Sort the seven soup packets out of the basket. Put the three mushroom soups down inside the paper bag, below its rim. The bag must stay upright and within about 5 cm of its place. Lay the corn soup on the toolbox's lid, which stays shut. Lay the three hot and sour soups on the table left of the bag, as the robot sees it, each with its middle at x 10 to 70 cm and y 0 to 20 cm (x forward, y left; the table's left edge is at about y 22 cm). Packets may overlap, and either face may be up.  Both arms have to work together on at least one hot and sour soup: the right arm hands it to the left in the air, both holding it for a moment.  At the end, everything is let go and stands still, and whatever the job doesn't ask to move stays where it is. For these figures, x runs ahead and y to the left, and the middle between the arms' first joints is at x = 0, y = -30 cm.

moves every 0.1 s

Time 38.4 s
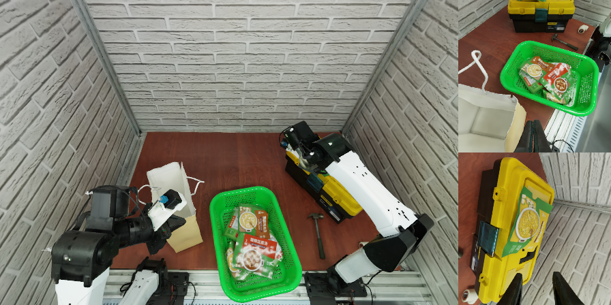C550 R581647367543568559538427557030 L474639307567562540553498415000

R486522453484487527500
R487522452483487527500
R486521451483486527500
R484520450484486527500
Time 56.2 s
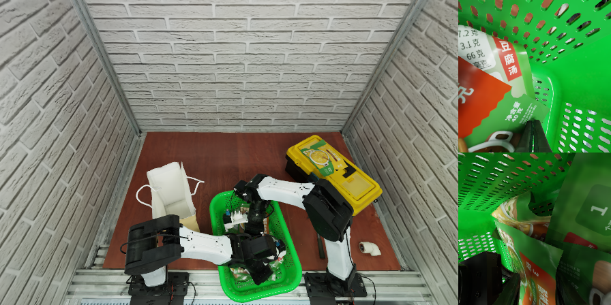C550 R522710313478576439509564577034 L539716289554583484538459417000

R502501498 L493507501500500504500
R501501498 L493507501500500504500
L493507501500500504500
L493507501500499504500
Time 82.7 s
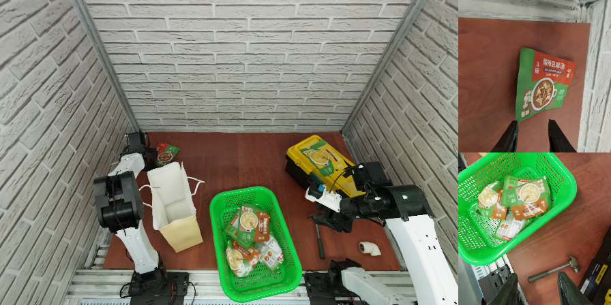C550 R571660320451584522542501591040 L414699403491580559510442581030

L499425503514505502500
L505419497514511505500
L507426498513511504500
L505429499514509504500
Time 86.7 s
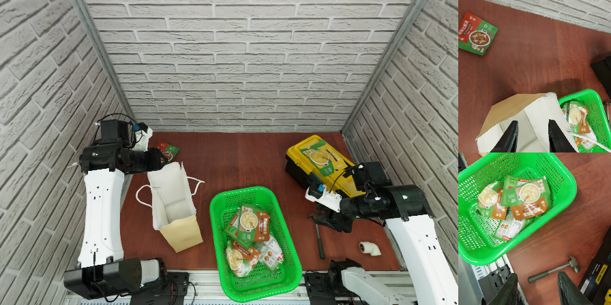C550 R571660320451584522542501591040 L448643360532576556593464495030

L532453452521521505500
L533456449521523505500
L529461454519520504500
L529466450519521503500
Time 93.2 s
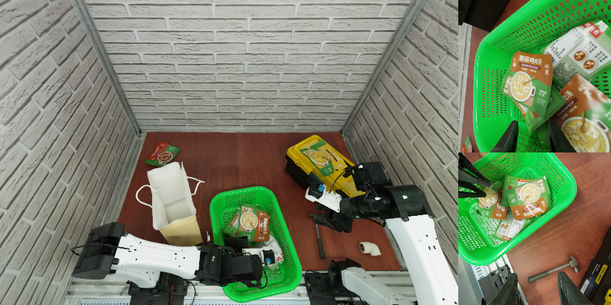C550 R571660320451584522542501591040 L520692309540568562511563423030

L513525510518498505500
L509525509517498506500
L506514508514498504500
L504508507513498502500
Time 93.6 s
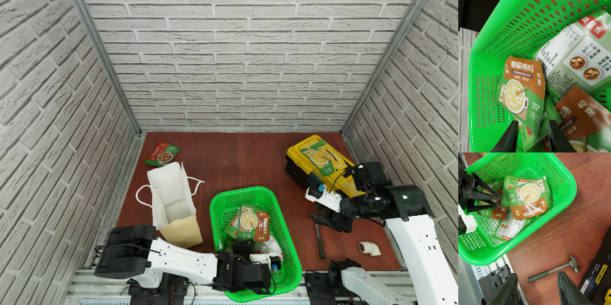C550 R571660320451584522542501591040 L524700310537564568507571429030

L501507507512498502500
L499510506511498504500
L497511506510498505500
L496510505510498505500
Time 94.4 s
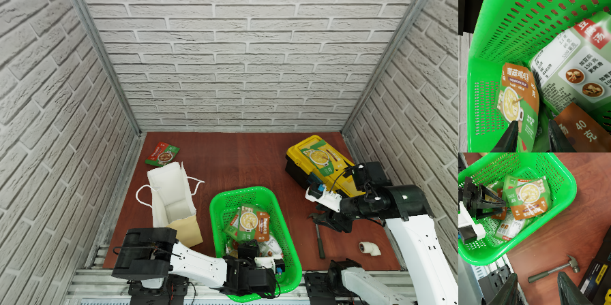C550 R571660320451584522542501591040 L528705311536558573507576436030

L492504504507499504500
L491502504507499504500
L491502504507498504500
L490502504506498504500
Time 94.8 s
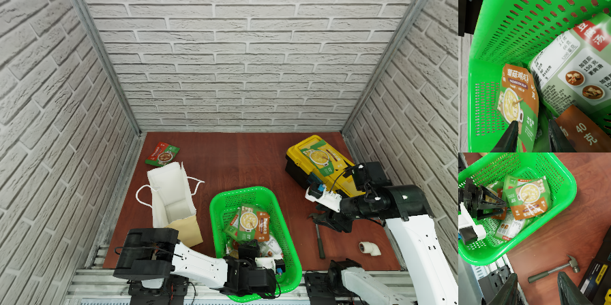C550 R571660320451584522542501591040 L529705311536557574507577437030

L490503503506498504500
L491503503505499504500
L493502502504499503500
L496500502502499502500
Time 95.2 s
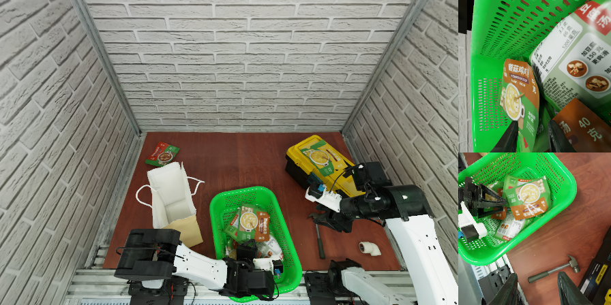C550 R571660320451584522542501591040 L526706312533555577505580440030

hold
hold
hold
hold
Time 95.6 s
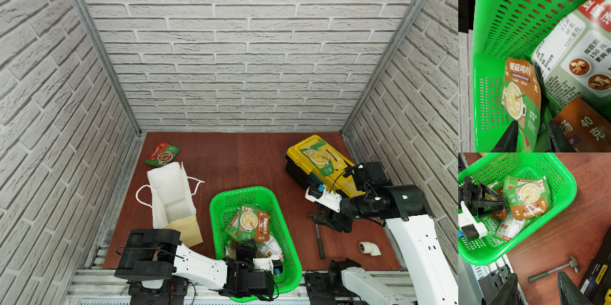C550 R571660320451584522542501591040 L526706312533554577505581441030

hold
hold
hold
L502500500
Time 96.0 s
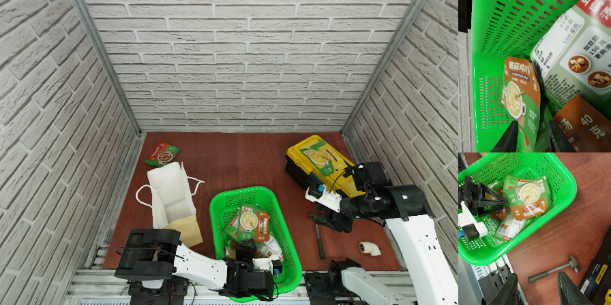C550 R571660320451584522542501591040 L526706312532555577504581441030

L502499500
L502499500
L503499500
L503499500
L505504506
L507509511
L507510510
L506509512
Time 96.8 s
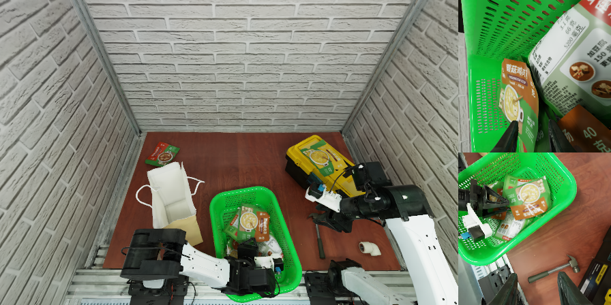C550 R571660320451584522542501591040 L527708314532555577504581441030

L506507510
L505508510
L503509509
L502508508500502500495
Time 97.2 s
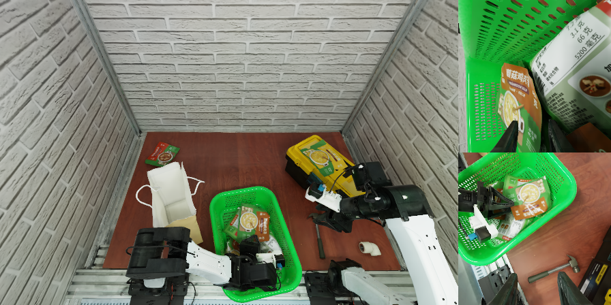C550 R571660320450584522542501591040 L529709317533554577505581441029

L502507509500502500495
L501507509
L501507509
L499507506
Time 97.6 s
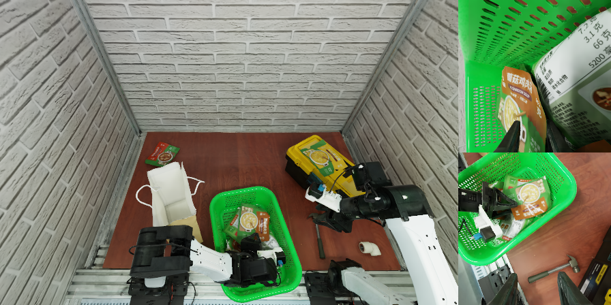C550 R571660320450584522542501591040 L530710319533554578506581442026

L498506503
L498506502
L497505501
L497506501
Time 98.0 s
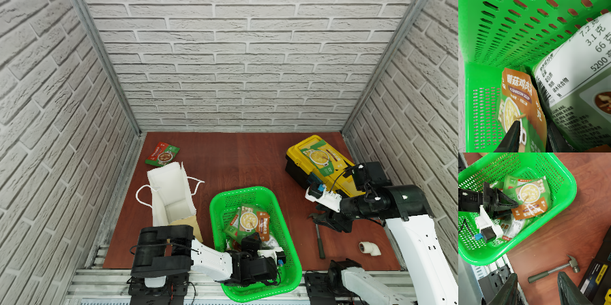C550 R571660320450584522542501591040 L531710319534554577505581442026

L496505502
L497505501
L498503501
L499502500
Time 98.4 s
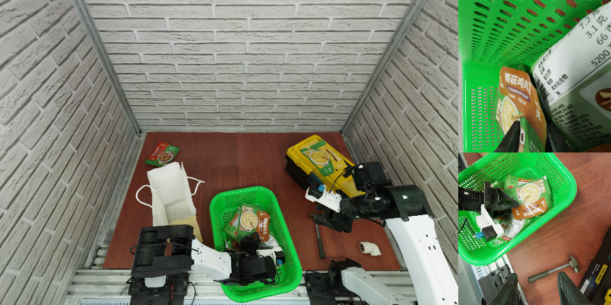C550 R571660320450584522542501591040 L530711320534554577505581441026

L499502500
L499502500
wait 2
L499503498500500501494
L499505496500500501494
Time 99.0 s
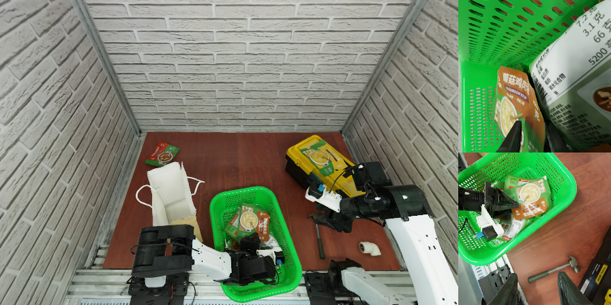C550 R571660320450584522542501591040 L530711320534554577505581441023

L499503496500499500488
L500500497500499500489
L499496498500499499491
L499494499500499500493
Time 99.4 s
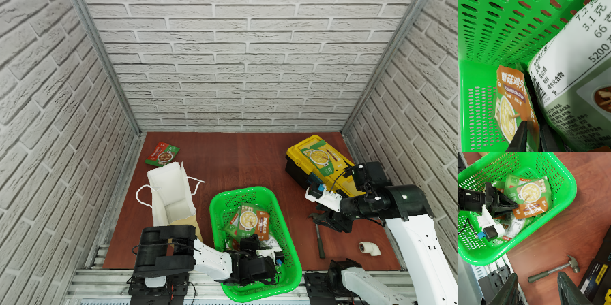C550 R571660320450584522542501591040 L530712320533553578505581442010

L498485497499500500494
L497478496498501500495
L496465495497501501495
L497454497497501501495
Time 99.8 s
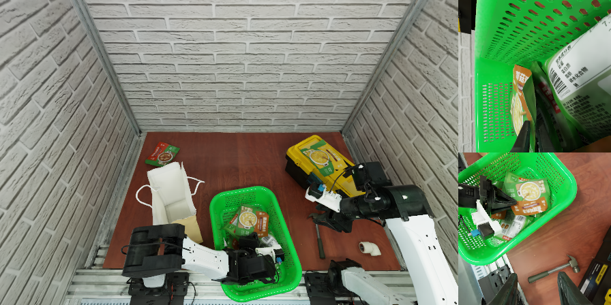C550 R571660320450584522542501591040 L529705320533553578505582443005

L499443497497501501500
L500432498
L499427498
L497428498
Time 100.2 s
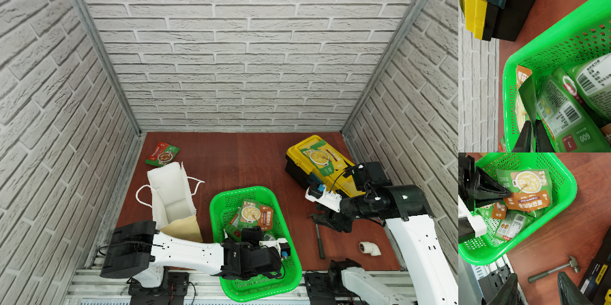C550 R571660320450584522542501591040 L530686320534554577505580441003

L494440498500500501504
L493450498
L492468498
L493478498
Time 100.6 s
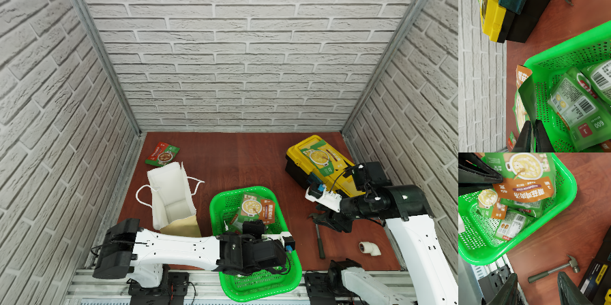C550 R571660320450584522542501591040 L530675320533555577503580441003

L495483498
L497483498
L500481498500499495500
L501480499501499495500
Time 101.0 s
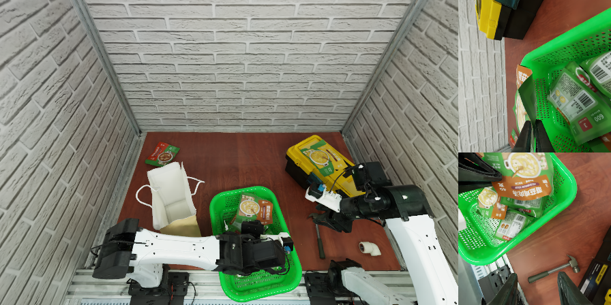C550 R571660320450584522542501591040 L529675320531557576501580440003

L501481500501499494500
L500487499501499496500
L500494499
hold
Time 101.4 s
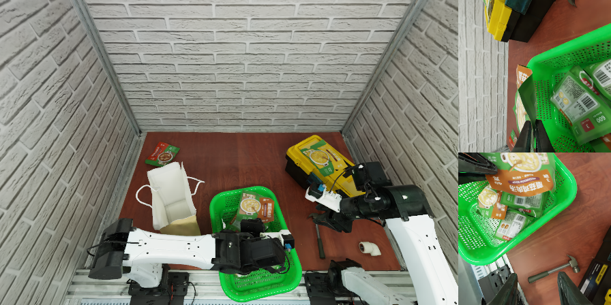C550 R571660320450584522542501591040 L529671320533555576505580440003

hold
hold
L500502501
L500502501
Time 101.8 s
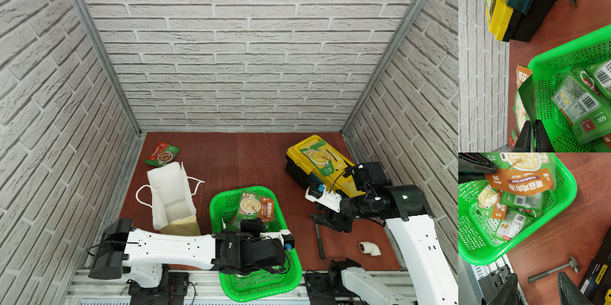C550 R571660320450584522542501591040 L529670320533555577505580441003

L500502501
L501503500
L501503500
L501502500
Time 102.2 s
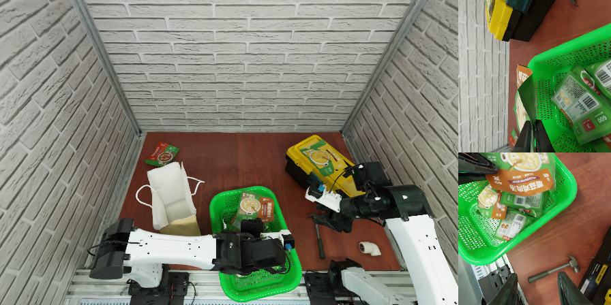C550 R571660320450584522542501591040 L529671320532555577505581441003

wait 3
L497489504499498495500
L493478508498496491500
L487459514497493484500
L481443519496490478500
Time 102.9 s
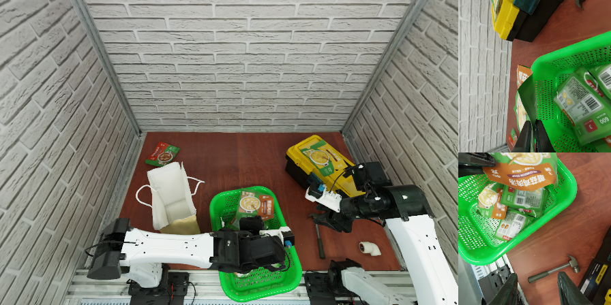C550 R571660320450584522542501591040 L528665322534553578512580441003

L476434522495488474500
L474436521494489473500
L474442519493490474500
L475446518492490476500
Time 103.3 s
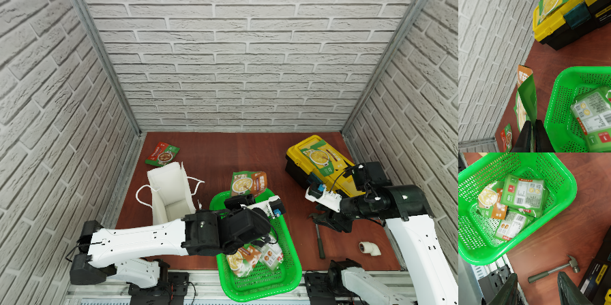C550 R571660320450584522542501591040 L520644329536545582542570443003

L476446517492490476500
L476446517492490475500
L472449516492490476500
L469451515492490476500
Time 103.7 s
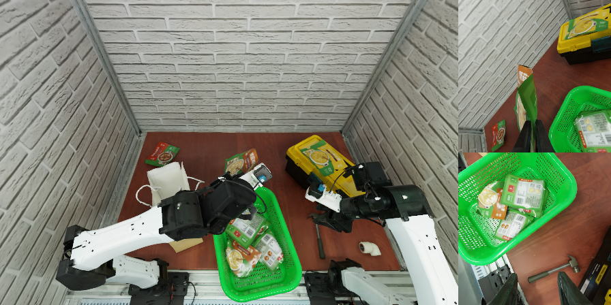C550 R571660320450584522542501591040 L513625336536540585565554447003

L467455512491489476500
L465460509490489477500
L461468505489488478500
L460477503488487479500
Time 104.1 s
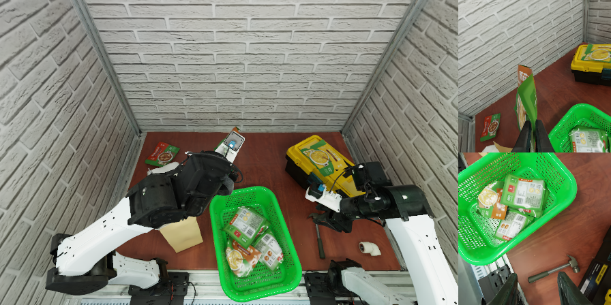C550 R571660320450584522542501591040 L501609341532536587584532456003

L459489500486487481500
L458496498485487482500
L471502497487492488500
L470506495487492488500
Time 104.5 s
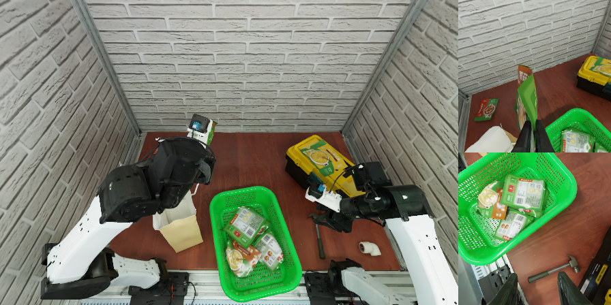C550 R571660320450584522542501591040 L489604342526539588593513466003

L467508494486491486500
L473508495488493489500
L468507492488492487500
L468507490488492486500
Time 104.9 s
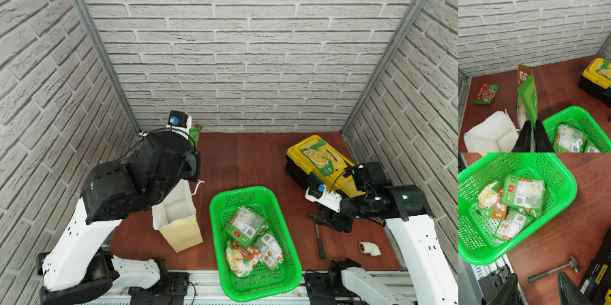C550 R571660320450584522542501591040 L480605342521545587597500476003

L471507491490493487500
L475506489491495487500
L481507489491496488500
L484507490492496489500
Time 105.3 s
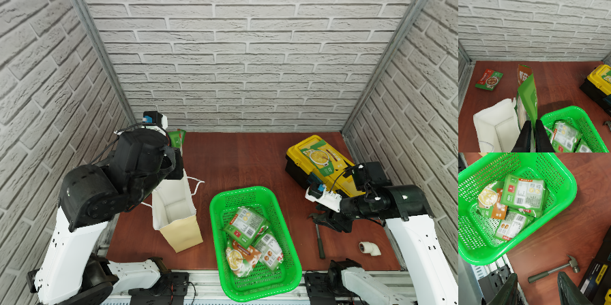C550 R571660320450584522542501591040 L469606340516550585599486490003

L488506491493498490500
L491506492494499492500
L492504492495499492500
L495503492496500493500
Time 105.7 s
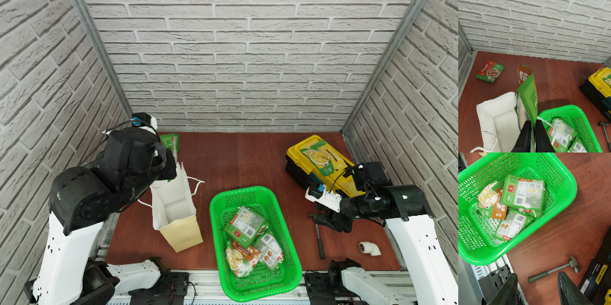C550 R571660320450584522542501591040 L464607339514554583598480496003

L494503492496500493500
L494502492496500493500
L494501492497499493500
L498501493498501494500
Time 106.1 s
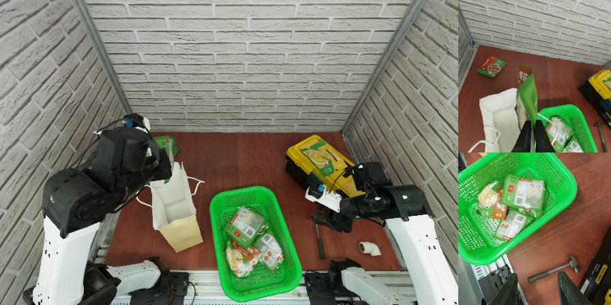C550 R571660320450584522542501591040 L462608339514556582597475500003

L500501494498502496500
L501501495499502497500
L502501496499503497500
L503501497499503497500
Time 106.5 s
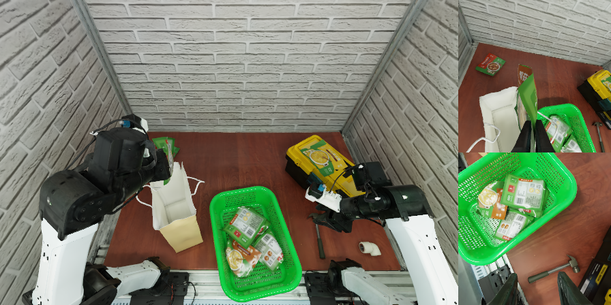C550 R571660320450584522542501591040 L461608338515556581596474501003

L503501497499502498500
L503500497
L502501498
hold
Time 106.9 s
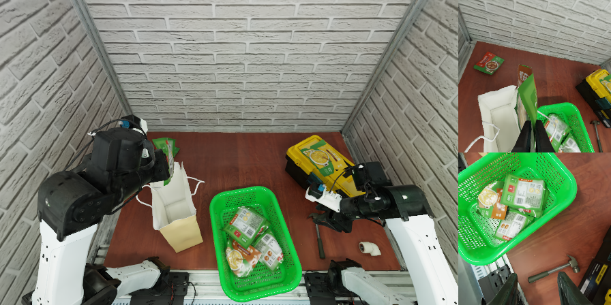C550 R571660320450584522542501591040 L461608337516557581596472500003

hold
hold
hold
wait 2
L500510502496498500500
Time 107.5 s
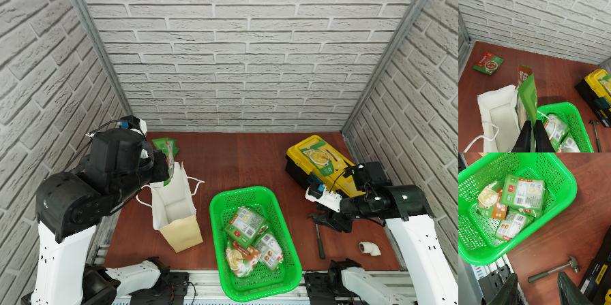C550 R571660320450584522542501591040 L461608337517556581596472500003

L501519503492496500500
L500533503487493500500
L500542502485491500500
L498539501486491500500
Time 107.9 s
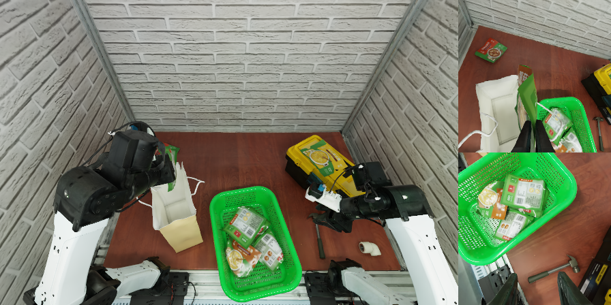C550 R571660320450584522542501591040 L462619338512567574596473509003

L496539499488490500500
L495537498489489500500
L495534499491490501500
L495534501491490502500
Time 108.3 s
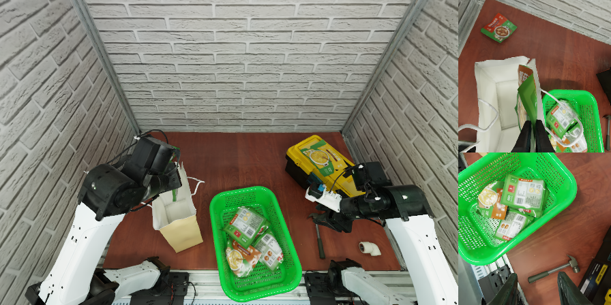C550 R571660320450584522542501591040 L462630337506576565595476519003

L494536502492491502500
L494529502494492502500
L494530503494493502500
L495531504494493502500
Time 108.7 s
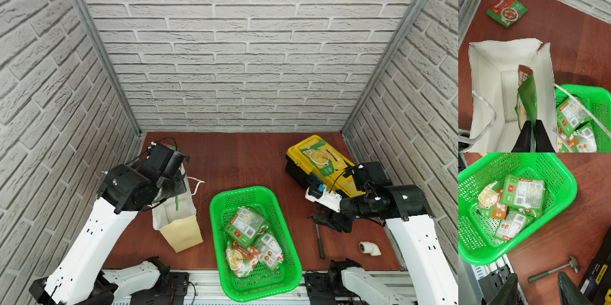C550 R571660320450584522542501591040 L461644337499583555594482528003

L495524504496494502500
L496526504496496501500
L496527505496497501500
L495534504494498502500
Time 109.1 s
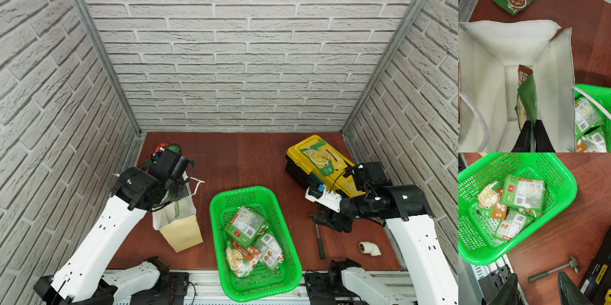C550 R571660320450584522542501591040 L460654337495587549594487533003

L496534504493499502500
L497531504494501501500
L498529504495503501500
L498528504495504501500
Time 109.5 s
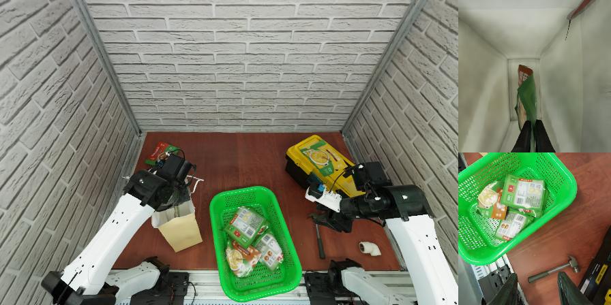C550 R571660320450584522542501591040 L459665338493591541594492534003

L498525504496505500500
L499516504498504500500
L499513504498505500500
L500511503499505500500
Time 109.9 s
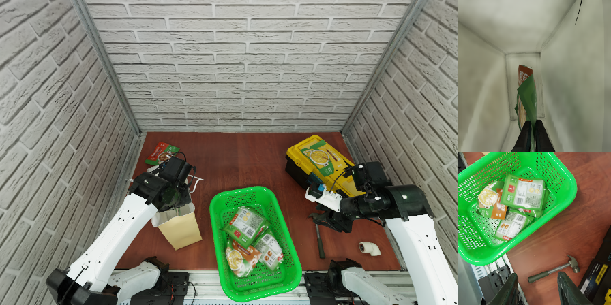C550 R571660320450584522542501591040 L459671339494592538595493531003

L498514501497504500500
L497513498496503501500
L496515497495502501500
L495516495494502502500
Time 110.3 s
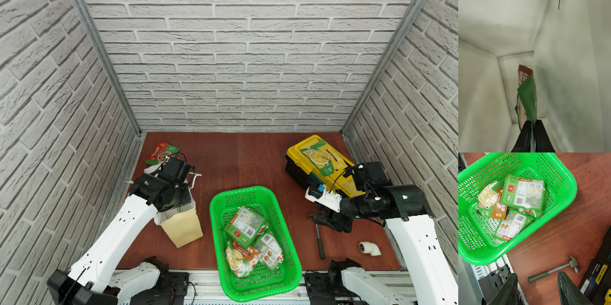C550 R571660320450584522542501591040 L459673341497591540596492527003

L495517495494502502500
L495518494493501501500
L495518493493501501500
L495516492493500501500
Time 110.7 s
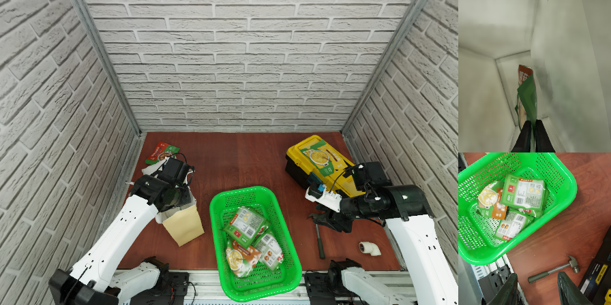C550 R571660320450584522542501591040 L459674342497591541597492525003

L495515491492500502500
L494515490491499502500
L494515490491499502500
L494515489491499502500
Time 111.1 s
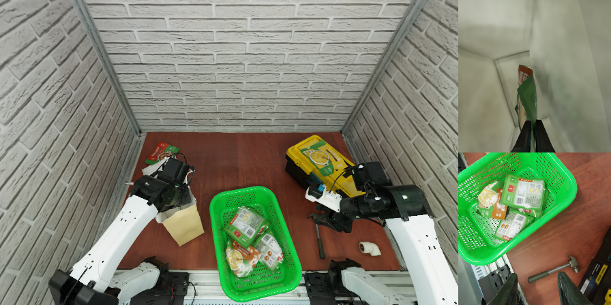C550 R571660320450584522542501591040 L459674342498591541597491524003

L494514489492499502500
L494514489492499502500
L494514489492499502500
L494514489492499502500
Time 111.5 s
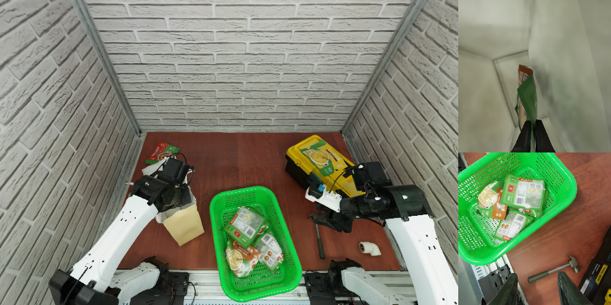C550 R571660320450584522542501591040 L459674342498591541597491523003

L494514489492498502500
L494513489492498502500
L493513489492498502500
L494513489492498502500
L494513489492498502521
L494513489492498502521
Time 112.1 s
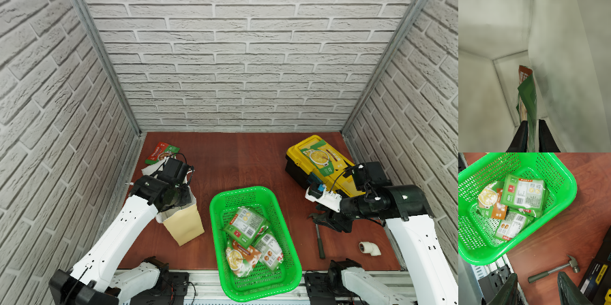C550 R571660320450584522543501591040 L459674342499591541597491523016

L494512489492498502514
L494511490492498502500
L495499489495496502500
L496487488497493502500
